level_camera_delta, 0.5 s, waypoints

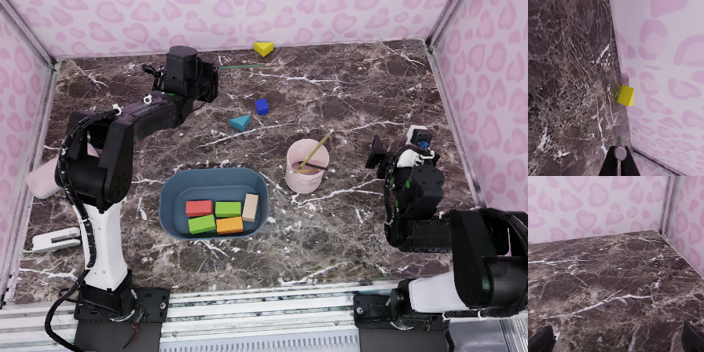R 312 741 407, 7 21 97, 100 5 -8, 94. L -128 757 631, 33 50 80, 10 -86 50, 5. Camera 851, 0 92 40, 100 0 0

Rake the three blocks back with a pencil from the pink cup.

R500500500 L506506576505501500495
